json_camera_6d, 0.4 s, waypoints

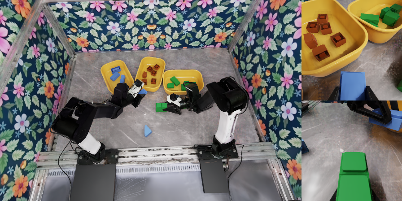R 82 38 956, -94 18 28, -2 -88 48, 31. L -54 -40 947, 60 -31 74, 72 62 -32, 31. Camera 896, -1 -48 -88
{"right": {"position": [0.082, 0.038, 0.956], "rotation": [-0.334, -0.443, -0.832, -0.023, -0.878, 0.477], "gripper": 0.031}, "left": {"position": [-0.054, -0.040, 0.947], "rotation": [0.357, -0.724, -0.591, 0.717, 0.617, -0.323], "gripper": 0.031}}

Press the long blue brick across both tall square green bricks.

{"right": {"position": [0.084, 0.041, 0.958], "rotation": [-0.350, -0.462, -0.815, -0.007, -0.868, 0.496], "gripper": 0.000}, "left": {"position": [0.005, -0.011, 0.887], "rotation": [0.486, -0.504, -0.714, 0.266, 0.863, -0.429], "gripper": 0.000}}
